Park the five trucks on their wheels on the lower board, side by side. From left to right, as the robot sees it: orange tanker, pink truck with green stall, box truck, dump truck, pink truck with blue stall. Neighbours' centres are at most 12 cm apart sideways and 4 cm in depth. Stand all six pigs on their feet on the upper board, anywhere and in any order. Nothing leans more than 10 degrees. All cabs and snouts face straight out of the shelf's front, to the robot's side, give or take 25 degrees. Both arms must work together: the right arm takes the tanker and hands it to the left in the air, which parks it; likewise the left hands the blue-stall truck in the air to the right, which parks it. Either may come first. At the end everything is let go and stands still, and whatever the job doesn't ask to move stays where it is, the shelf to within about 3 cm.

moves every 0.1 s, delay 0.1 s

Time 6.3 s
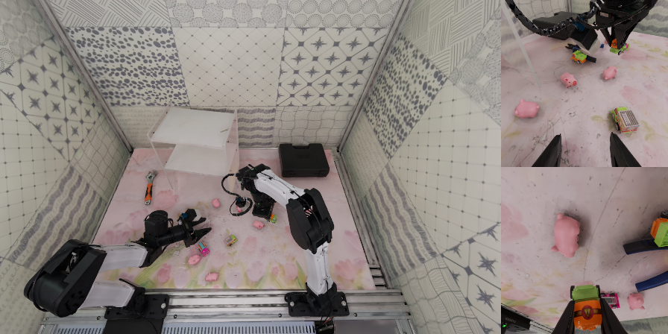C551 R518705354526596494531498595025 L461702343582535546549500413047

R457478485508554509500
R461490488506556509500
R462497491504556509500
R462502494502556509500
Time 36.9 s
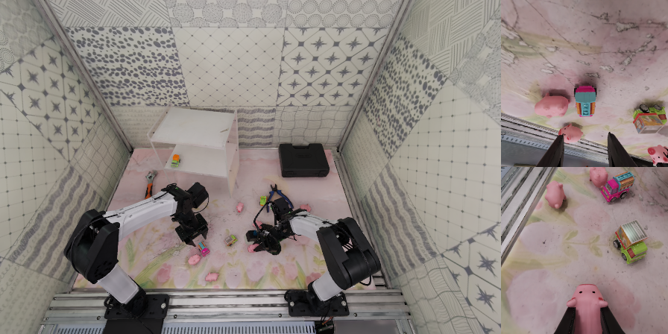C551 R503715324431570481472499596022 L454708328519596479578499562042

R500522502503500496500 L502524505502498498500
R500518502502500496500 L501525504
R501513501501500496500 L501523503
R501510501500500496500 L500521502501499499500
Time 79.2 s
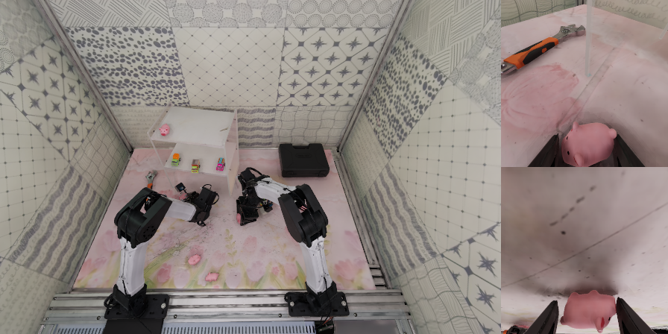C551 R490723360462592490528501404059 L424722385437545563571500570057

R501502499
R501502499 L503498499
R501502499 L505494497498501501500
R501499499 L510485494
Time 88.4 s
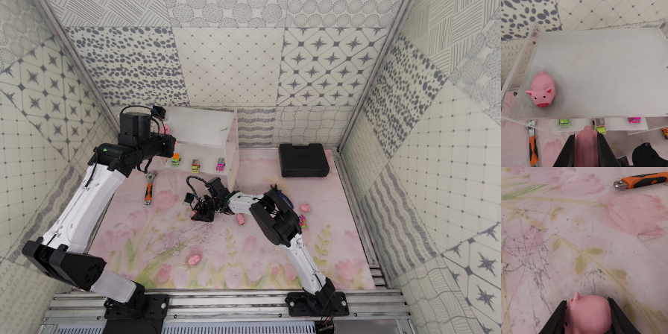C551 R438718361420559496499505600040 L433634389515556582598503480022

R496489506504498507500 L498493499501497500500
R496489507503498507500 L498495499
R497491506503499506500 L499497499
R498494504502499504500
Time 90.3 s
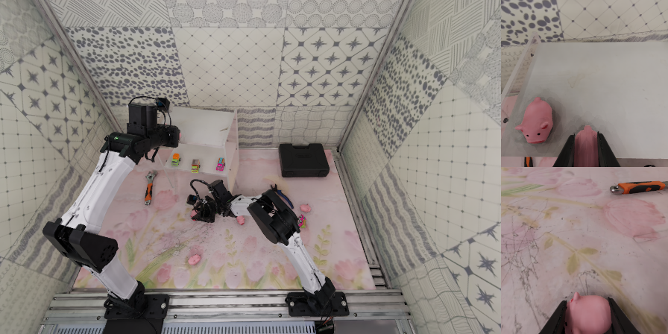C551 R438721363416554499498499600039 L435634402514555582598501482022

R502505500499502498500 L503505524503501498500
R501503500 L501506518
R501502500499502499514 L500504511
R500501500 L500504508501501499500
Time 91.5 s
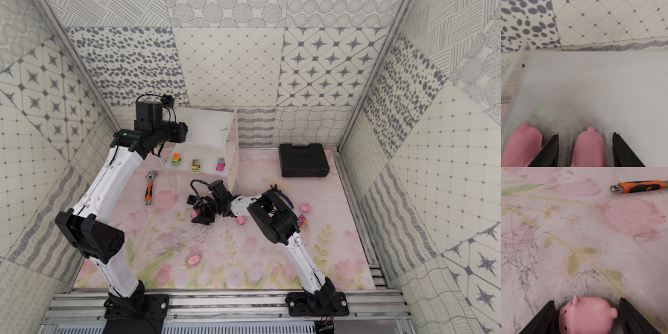C551 R438722363416554498498499600062 L437636408515553583598500482051

R521466493497498500500 L500505499
R525453494 L499503496
R526447486499502497500 L498501487497500501500
R526451476499506492500 L497500478496500502500
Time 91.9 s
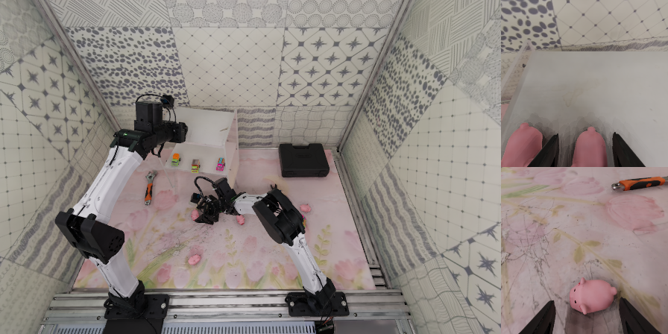C551 R443716362417555496497503600062 L436636408515553583598500482051

R521465459501515486500 L496492466496500502500
R516478450502523482500 L494482456497500502500
R505485444504527485500 L493477451500498502500
R499485452507530489500 L493481450501497503500
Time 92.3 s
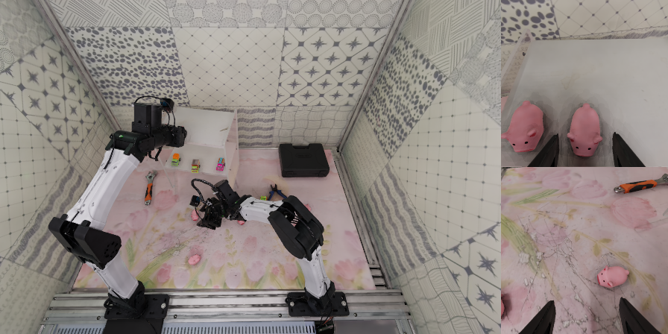C551 R449706349423564505508501600062 L436634400514557581598501482051

R499487464508535494500 L499502462505497504500
R499486472509538499500 L506519476508498505500
R501489475508540504500 L507535484510501505500
R504490476508541507500 L507534488513503504500
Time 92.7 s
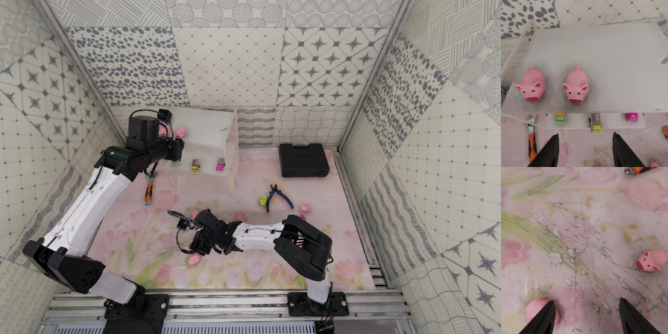C551 R446707329434571524529495596062 L438638386512556582598506482051

R508493479508543511500 L505532492516503501500
R511493480508544515500 L505527497518502499500
R514496486508541517500 L507531505519500496500
R517501491508538517500 L508536510517499493500
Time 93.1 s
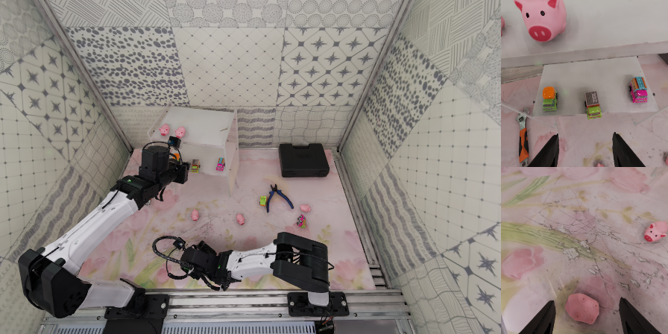C551 R445709316442566547557492582062 L439658381512553584597510479051

R518503500507531513500 L507534512516496491500
R517500504506525511500 L507526514517495489500
R513494507506518509500 L507515514516494489500
R510492507505512507500 L504510512513494489500
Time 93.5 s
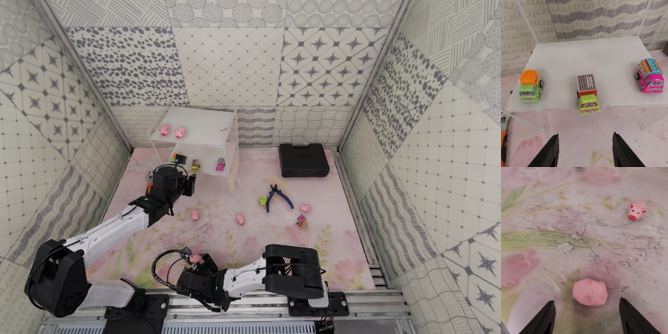C551 R448712312449559562575496566062 L441675383512546588598508482051

R508493506505508504500 L502498509511495491500
R508494505504506502500 L500492507509497493500
R507495504504505501500 L500492504507498495500
R507495504504505501500 L500496502504499497500
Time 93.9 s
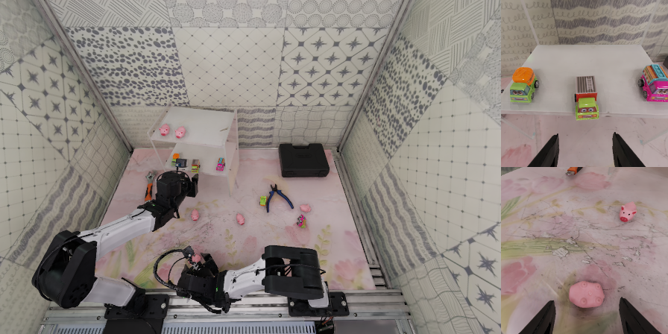C551 R449711313450556566579498561062 L442677385512538592599503486051

R506496503503504501500
R504496502503503501500 L499503499
R502496502 L499504499
R500496501 L499504499
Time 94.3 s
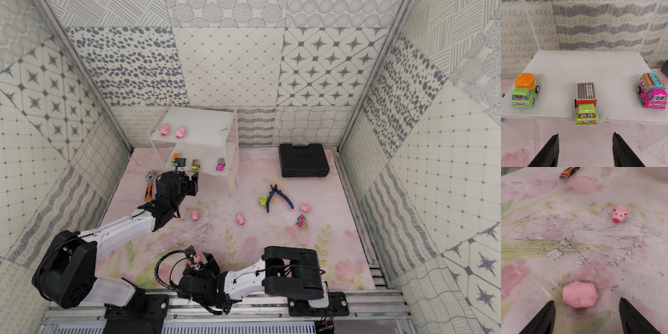C551 R451711314452554569581497558062 L442676386512535593599501487051

R499497500 L499502500
hold
hold
hold
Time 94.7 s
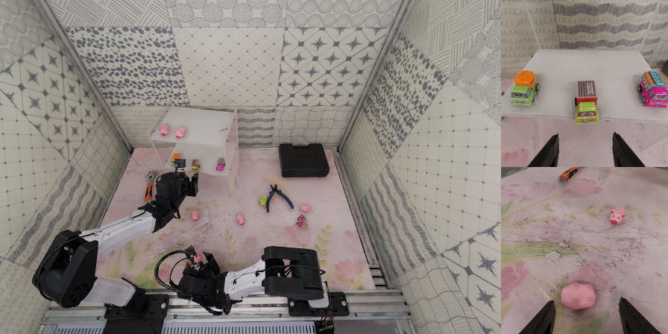C551 R451710315453553570582497558062 L442676385512535593599501487051

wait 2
R494499500498499502500 L500497506501499500495
R490499500497498503500 L501493513502498499495
R485501503496498505500 L500494521503497499500
R480503505495498507500 L500490528504496498500
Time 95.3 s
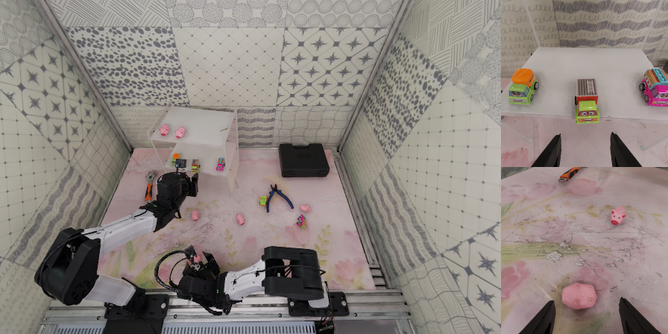C551 R450710314452553570581497558062 L443678387511536593599502487047

R479509508496498506500 L500490530505496498500
R482516510497498504500 L498492529505497498500
R487521511 L499494522504498498500
R489522510 L500494517503499498500
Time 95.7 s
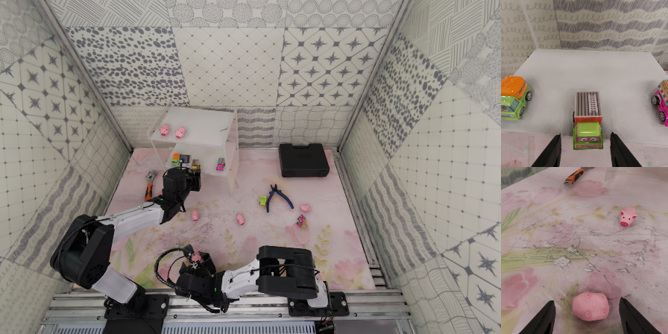C551 R446712315449552568581503559062 L443681394508535593600502490047

R489519509499498500500 L501491511503500499500
R491519508 L501488509503500499500
R492515507 L501489506
R493512506499498499500 L501490505
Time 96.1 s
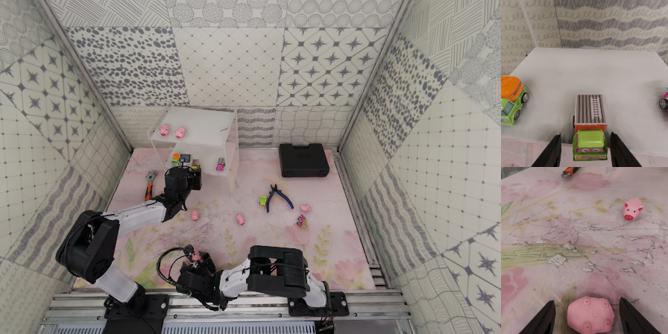C551 R445718317449553568581503559062 L443682396508535593600502491047

R495509505 L502492503501501499500
R495507504 L503494502
R497507502 L504495501500501500485
R498508501499499498500 L504496501500501500485
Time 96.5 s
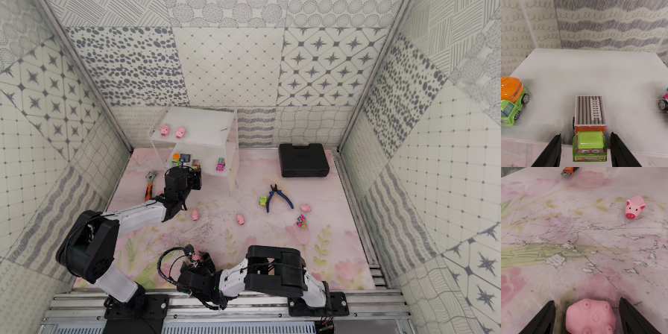C551 R445718318448553568581503559062 L443682396508535593600502491044

R500509501500499497500 L503496501500501500478
R501509500500499497500 L502496501500501500485
R502510500500499496487 L502496501500501500490
R503510501500500496487 L502496501500501500491
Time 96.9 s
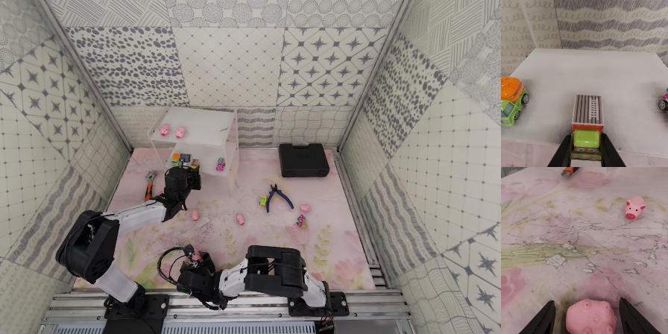C551 R445718318448552568581504559060 L443682396508535593600502491028

R503510501500500496476 L502495500499501500491
R504510501500500496483 L501494499
R504510501500500496491 L501492499
R504510501500500496500 L501491499
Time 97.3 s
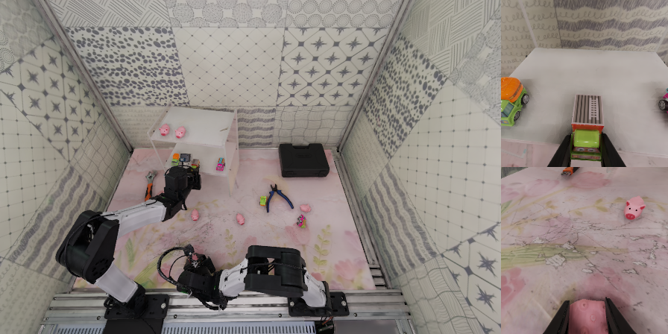C551 R445718318448552568581503559035 L443682396508536593600502491028

R504507501500500495500 L504492503500505500490
R505504501500500495500 L508494508500508500490
R506495500500500494500 L509494513501510500490
R506487501500500494500 L508495519502511500490
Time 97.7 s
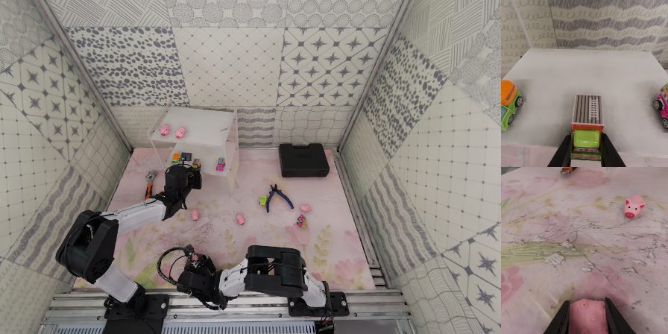C551 R445719318449553568581502559034 L445681397512537592599501487028

R512477501496500493500 L504500518501507501490
R517469501493500492500 L502500514502504501490
R537476502481501488500 L503497509502503501490
R556489501469502484500 L502496506502502501490
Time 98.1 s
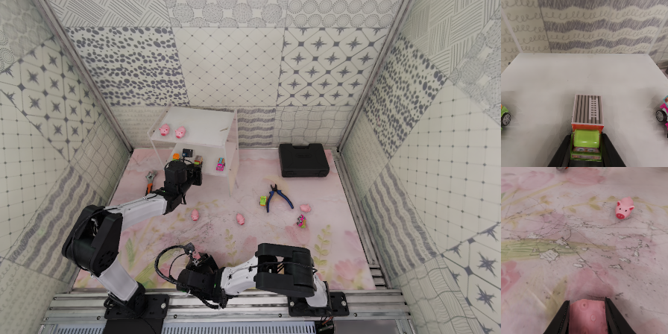C551 R449713317453559566581498559034 L446681401516537592598500483028

R569498507463506483500 L501497505
R572502508460509484500 L499497504
R569504509460513486500 L499497504502500501509
R565503511460516488500 L498497504
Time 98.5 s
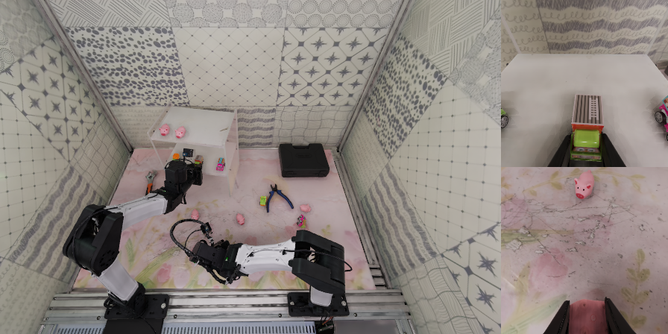C551 R467709324467581549586505550034 L446681401517537591598500482028

R563503515462519491500 L498497504502500501522
R563504516463522493500 L498497504502500500522
R563505515464524495500 L498497504502500500513
R561505514465525496500 L498497504
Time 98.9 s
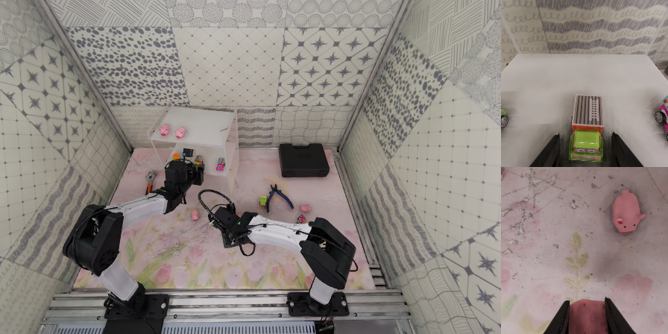C551 R487709335484595526596509525034 L446681401517537591598500482050

R561508508464527497500 L497498499
R563511502463528498500 L497498494501500501500
R561509495463529501500 L498498484
R559505492464530503500 L498499474499499502500
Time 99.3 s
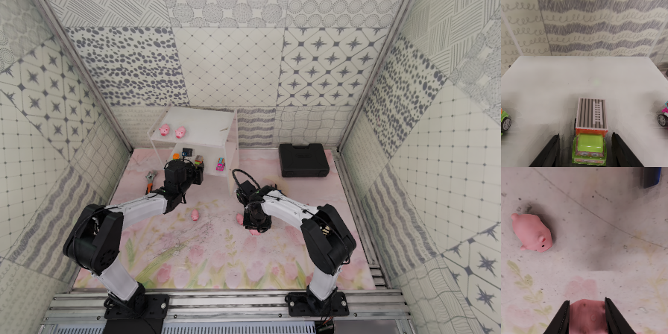C551 R508712345491600502599509490034 L445681402516536592598501483050

R548501488468527504500 L496495462
R539499486471524506500 L493492454499498501500
R525497483476518506500 L500506446494496499500
R515496483481513506500 L506521442488493496500
